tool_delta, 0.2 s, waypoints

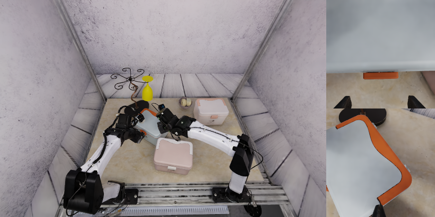R 5 680 464, -29 72 63, 91 0 41, 0. L -142 745 432, 32 81 48, 83 0 -55, 63. Camera 900, 1 76 65, 100 -1 0

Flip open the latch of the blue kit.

R501500500499500501500 L504497516502498498499
